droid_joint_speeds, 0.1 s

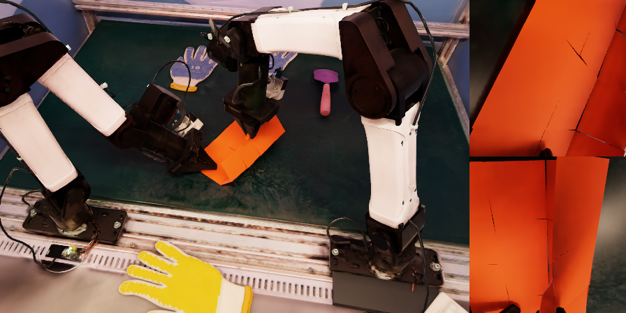R joints 52 113 90 -69 -1 80, 233 -24 85, -3 -1 -100, -50 -87 2, 9. L joints -35 89 19 21 32 -58, 184 58 12, 13 -76 -64, 10 -64 77, 0. Camera -302 -73 657, 62 10 -78, 15 -99 -1

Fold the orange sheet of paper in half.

[0.03, 0.30, 0.35, -0.09, 0.00, 0.04, 0.93, 0.00, 0.02, -0.01, 0.03, 0.00, 0.00, 1.00]
